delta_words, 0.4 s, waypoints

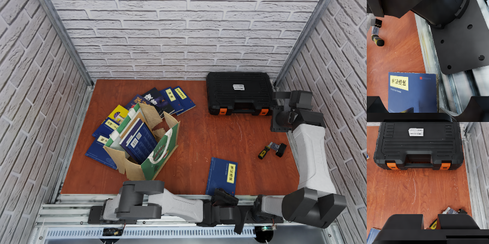R 379 709 421, 0 82 58, 100 0 0, 0. L 173 907 199, 55 69 48, -20 66 -73, 46. Camera 928, 1 84 54, 100 -1 0

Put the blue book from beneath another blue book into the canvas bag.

R right 0 L right 2 up 8 away 7 tipaway 1 ccw 1 tipright 2 close 45
